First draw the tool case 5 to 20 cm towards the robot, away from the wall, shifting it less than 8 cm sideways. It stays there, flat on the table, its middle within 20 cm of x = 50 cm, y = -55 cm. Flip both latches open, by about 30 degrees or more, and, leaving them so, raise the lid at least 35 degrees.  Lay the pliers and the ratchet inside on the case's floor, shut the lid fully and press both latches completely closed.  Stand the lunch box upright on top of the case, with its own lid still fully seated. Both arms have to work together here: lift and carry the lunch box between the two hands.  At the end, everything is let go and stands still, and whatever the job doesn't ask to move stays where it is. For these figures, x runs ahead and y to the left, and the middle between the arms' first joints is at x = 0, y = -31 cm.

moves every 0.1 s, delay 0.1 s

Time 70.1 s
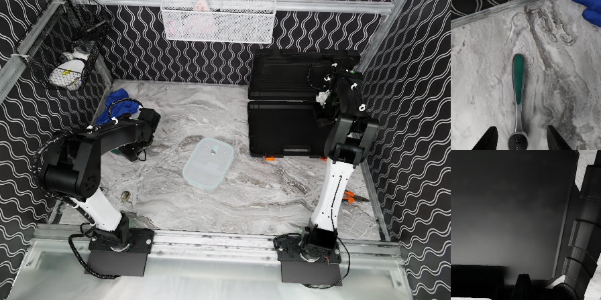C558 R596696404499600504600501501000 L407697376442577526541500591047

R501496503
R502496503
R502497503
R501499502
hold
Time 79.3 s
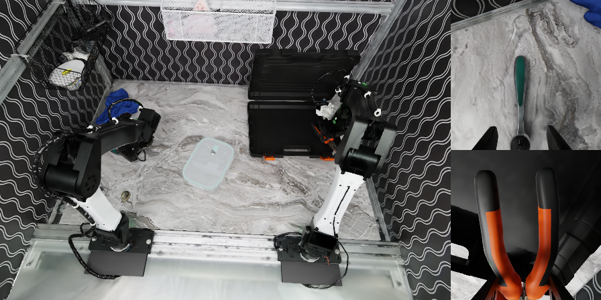C558 R600696392498600502596501529047 L406697376441576526541501591047

R492496524499520498490
R496496515499514498490
R496496511499512498490
R498495511499510498490
R498495514500509498490
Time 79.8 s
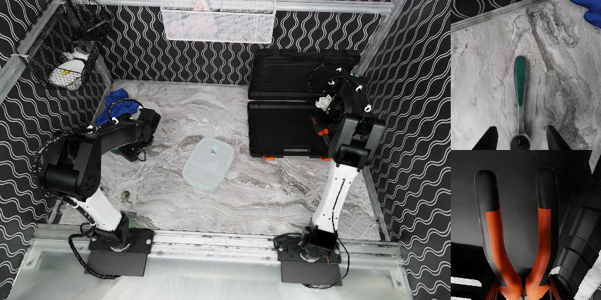C558 R598696399498600501599502512047 L406697376441576526541501591047

R497496514501508498490
R497497511500507498490
R497496511500507498490
R497496512501506498490
R497496510501506498490
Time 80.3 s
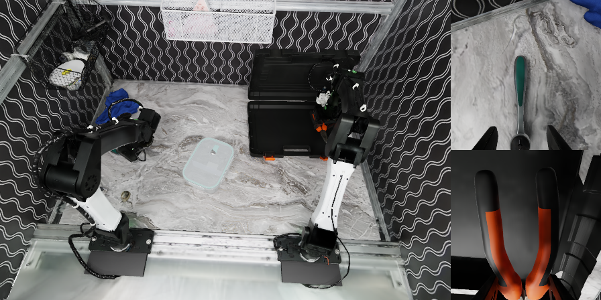C558 R597696403498600501600502504047 L406697376441576526541501591047

R498497507500504498490
R499496505501502498490
R500497504
R500496503
R500496503
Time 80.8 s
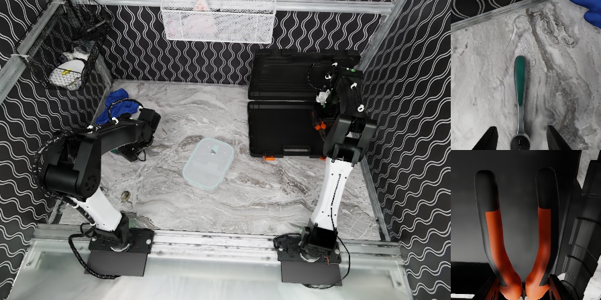C558 R597696404498600500600502501047 L406697376441576526541501591047

R500496503
R500497503
R500496503
R501497503
R501497503
R501497502
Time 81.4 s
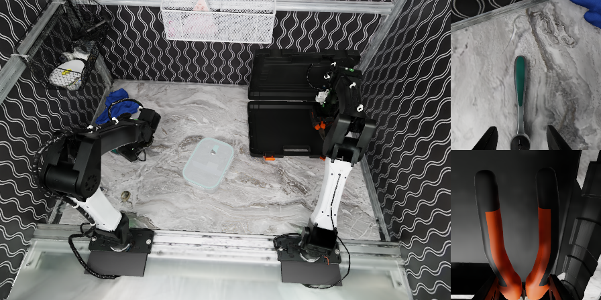C558 R596696405499600501600501500047 L406697376441576526541501591047

R501498501
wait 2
R500511501 L493508502
R500524501 L487517503
R500535500 L483524505
R500535501 L482526507
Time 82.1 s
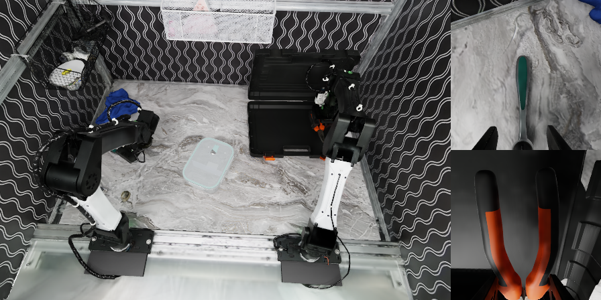C558 R596703403499600498600501500047 L403702375440577523540503592047

R501522506504500499490 L488521510503501499500
R502512508505500499490 L492516512504502499500
R502506508505500499490 L495513512504502499500
R501507504503500499490 L496513511503502500500
R500505501 L497509508
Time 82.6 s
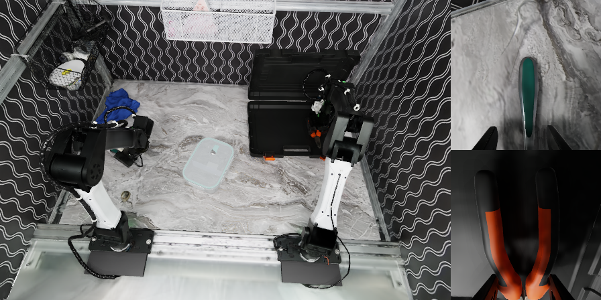C558 R596710405499600500600501500047 L399710376441577524540502591047

R500502500 L498504506
R500501500501500500517 L498500505502500500460
R500501500501500500517 L498500503501500500460
R500501499501500500516 L498501502501500500474
R499500498 L498501502501500500488
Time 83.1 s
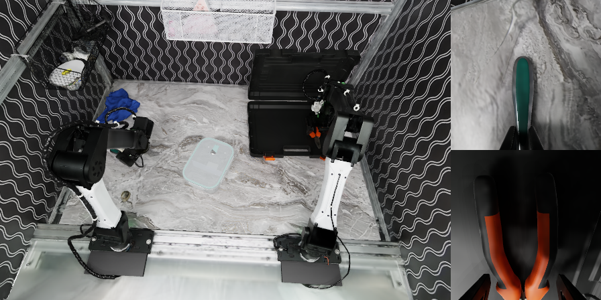C558 R596711405500600501600500500063 L399711377441577525541501591013

R500498498 L498500502501500500488
R500497499 L499500501501500500488
R500497499
R500497499
R500483499
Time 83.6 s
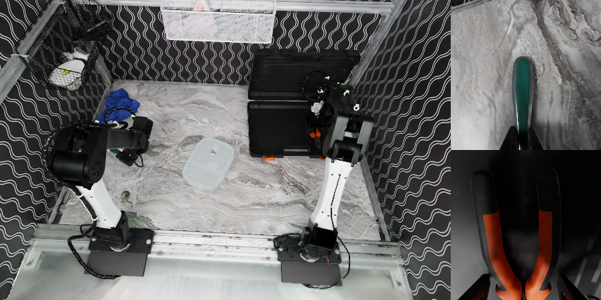C558 R596711405500600501600500500063 L399711378441577526541501591013

R500469499
R500461499
R499449499 L506482501500505500490
R498444493 L512464502500511500490
R495450488500494497500 L519446504500517500490
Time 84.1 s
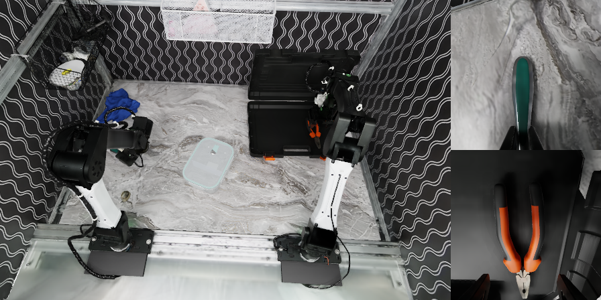C558 R597696407501600506600499500063 L400710377442577526544502590013

R493460484502488493500 L522432507502519500490
R490470480503483490500 L527433509501521501490
R490471486507479488500 L529438509500521501490
R492470495512477487494 L532451507499521501490
R495470501514477486494 L534461505499521501490
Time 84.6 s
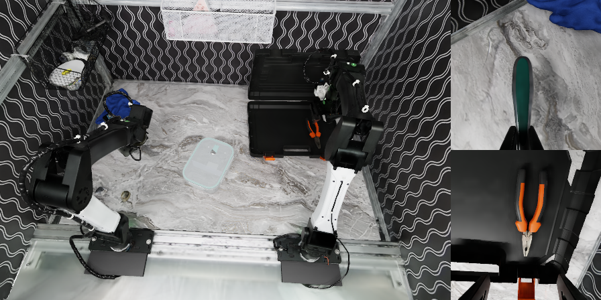C558 R592680399509599512598489517061 L409689380451577541564500577013

R495470506515477485494 L538470506500521501490
R494470509515476485500 L541474508501521500490
R492471512514476485500 L544477511503520499490
R492471514514476485500 L546477513505520499490
R492472517514477485500 L547478515505520499490
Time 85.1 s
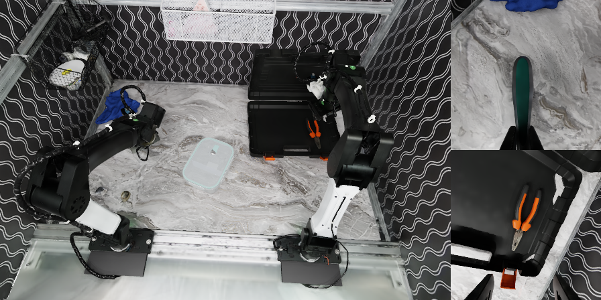C558 R588667398519593532586469540056 L425687380462579548582505557013

R492473518514477485500 L549479517506520498490
R491472521514477485494 L550479520506519497490
R490471523515477485494 L551482520506519497490
R489470525515477485494 L552483519506519497490
R488470526515476485500 L552483519506520497490
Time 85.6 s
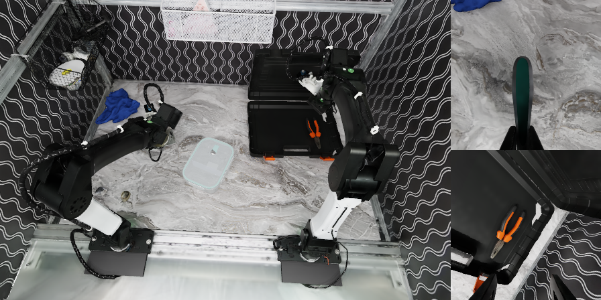C558 R584657402522583552567449554049 L442686382475579555594505535013

R487468527515476485500 L553482519506520497490
R486468527515476485500 L554481520506520496490
R485468527516476485500 L555481520506520496490
R483467527516476485500 L556481519506521496490
R482466527516476486494 L556481518506521496490
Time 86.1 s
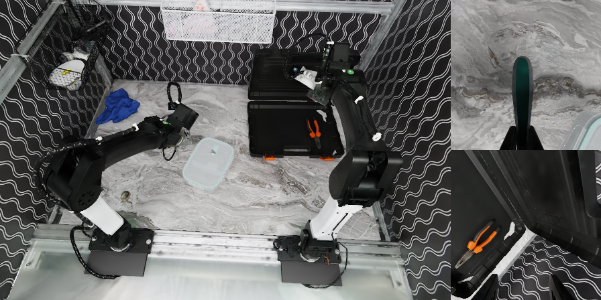C558 R580646409519570569540431560048 L459687385490580559599505511013

R481465527516476486494 L557480518506521495490
R481465527517475486494 L558480518506521495490
R481463528518475486500 L558479518506521495490
R482465531517477488500 L559479517506521495490
R484469534516480489500 L559479516506521494490
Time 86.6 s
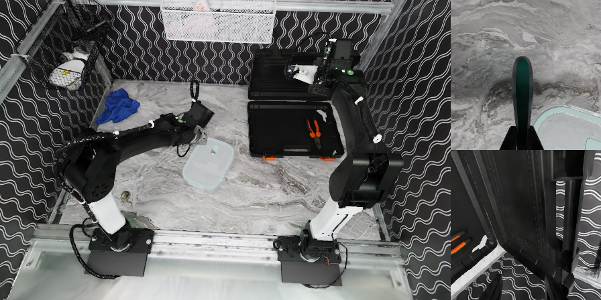C558 R575638415508558581512419557040 L477687388505581559599504486013

R488479543513486493500 L560479516506522494490
R491495552508491495500 L560478515506522494490
R494507543504495497500 L560478515506522494490
R496511528502496498500 L561477514505522494490
R497505515502497499500 L561477513505522494490
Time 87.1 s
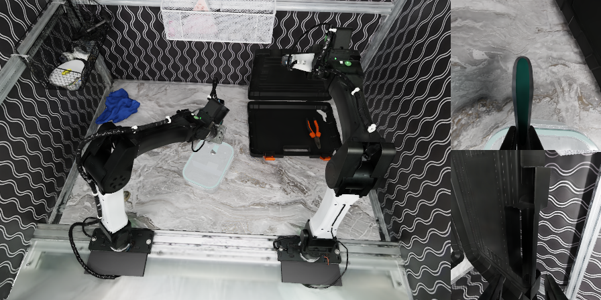C558 R572634427503551586502414551040 L495688391520581555593503462013

R497499512503497499500 L561478512505523494490
R497499512503498499500 L559480509504523495490
R497499512503498500500 L558482508503523495490
R498500511503498500500 L557484506503523495490
R498502509 L556487505503523495490
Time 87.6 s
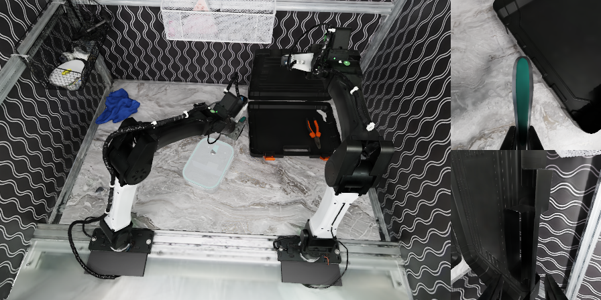C558 R572633429502549587501413549040 L514687396535580549580501441013

R499502505 L554491503503518496490
R500501502 L554494503502514496490
L552498502502509496490
L550500502502506496490
L545502502502504496490
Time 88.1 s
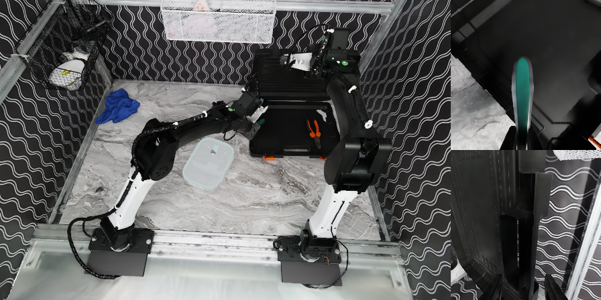C558 R572633430501549587500413549040 L530692397541580544571501430013

L539500503502502495490
L533497503502501495490
L524490502502501495490
L523487503503500495490
L522485502503500495490
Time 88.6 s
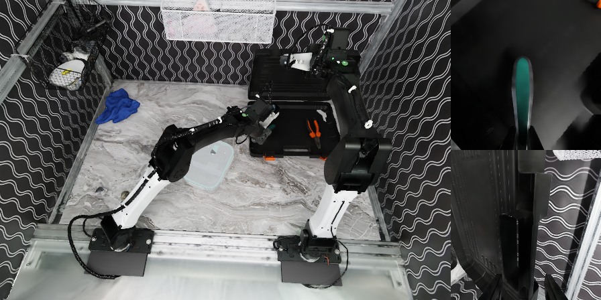C558 R572633430501548587500413548040 L540700398542581541569501428013

L524486503503500494490
L522488501503500495490
L519489500502500495490
L518488500503500496490
L519486501503500495490
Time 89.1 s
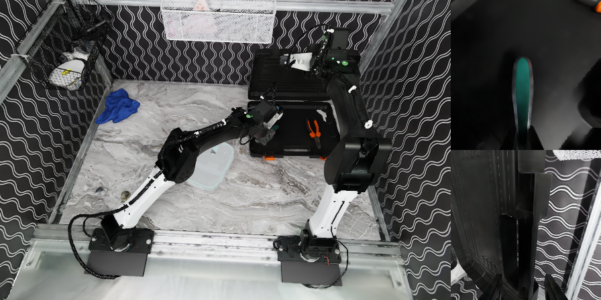C558 R572633430501548587500413548040 L544702399542581541569501427013

L520485501503500495490
L517484501503500495490
L514483500503500495490
L512482499502499495490
L512482499503499495490
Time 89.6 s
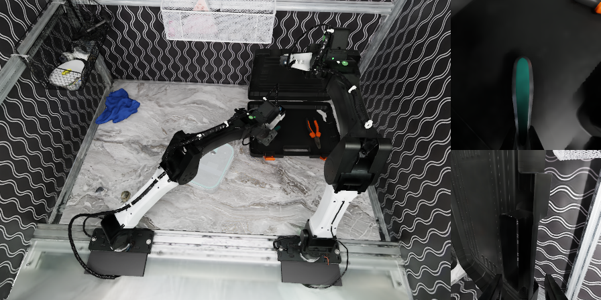C558 R572633430501548587500413548040 L546703399543580541569501427013

L512482499503500495490
L512482500503500495490
L512482500503500495490
L509484501503500496490
L505490502502500497490
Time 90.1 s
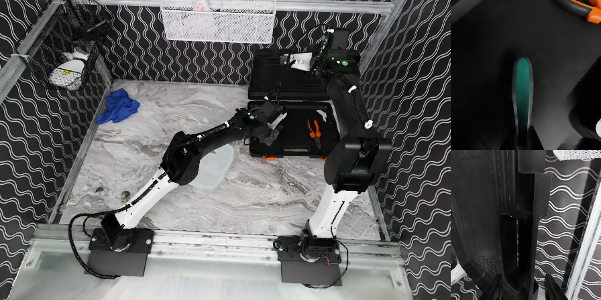C558 R572633430501548587500413548040 L548700398545578543569500427013

L501496502
L500496503
L500497502
L499498501
hold
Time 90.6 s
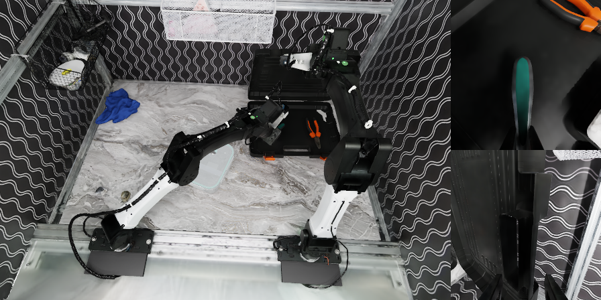C558 R572633430501548587500413548040 L549699398546577543569500427013

L498499500
L499497500
L500495500
L500494500
L500495500
L500495500
L500495500
L501494500
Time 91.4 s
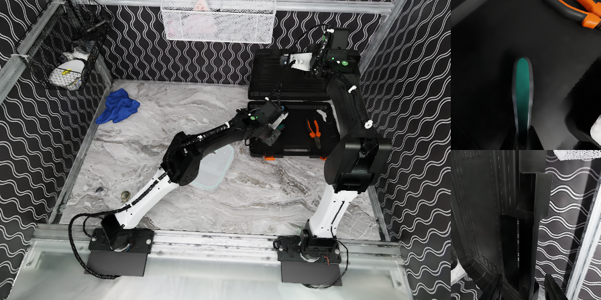C558 R572633430501549587500413549040 L549701398546578543569500427013

L501494500
L501494500
L501494500
L501494500
L500495500
L500497500
hold
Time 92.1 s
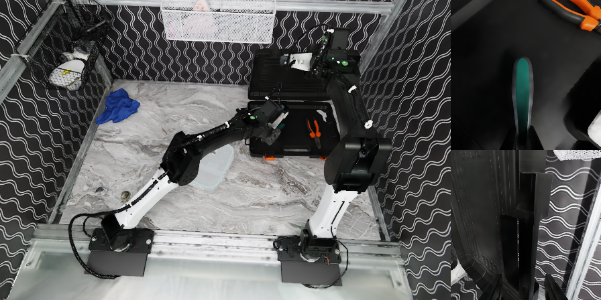C558 R572633430501549587500413549040 L549699398546577543569500427013

hold
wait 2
L502515502
L503529503
R500500506 L504534504
R500501511 L503539502
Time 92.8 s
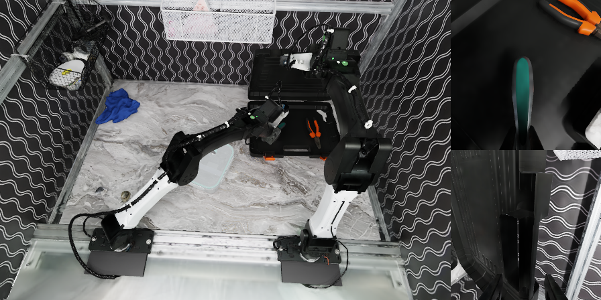C558 R572634430501549587500413549040 L550699399548576544569499427012

R499503516 L501541501498500502490
R499507521 L500545500497500503490
R499518524 L499543499497500504490
R499522524497500500500 L498542499497500504490
R499522523497500500500 L498542498496500504517
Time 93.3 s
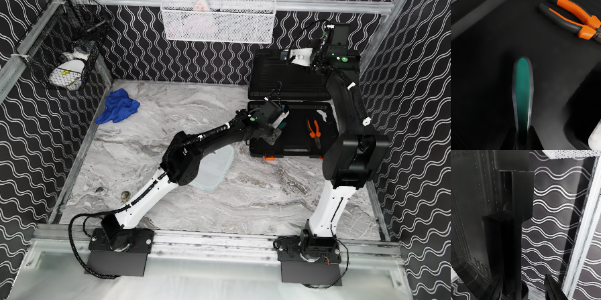C558 R572633435501547588500412547040 L551699400549574546569499427012

R499519522 L497542498496500505517
R499514517 L497541498496500505514
R499512512 L496543497496500505500
R499512511498500500482 L493525494496500505500
R499512513499500500482 L491502491496500505500
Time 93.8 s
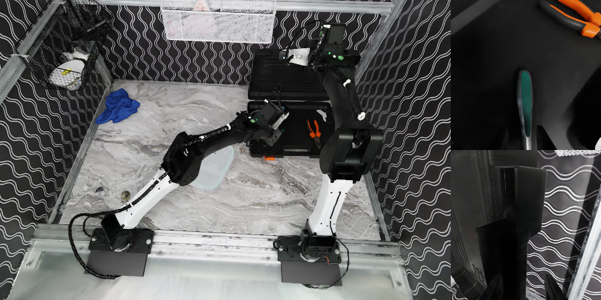C558 R572635438501548588500412548035 L551703400549575545569499427028

R499511514499500500490 L492490493497500503500
R499506514 L492472492
R499504512 L492455492
R499504511 L493452493
R499504511 L492441493
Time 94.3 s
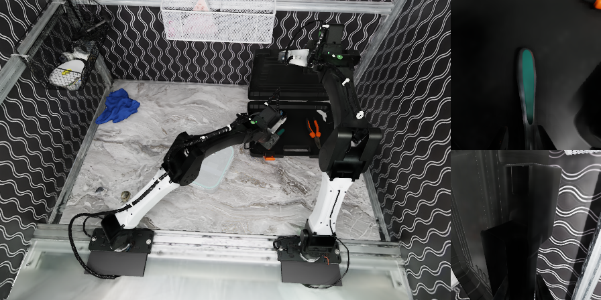C558 R572637439501550586500414550022 L548706397544580542569500427028

R498504511 L492438491503500497500
R499503509 L490442490
R499501506 L490458491
R499500503 L489470490
L488480489
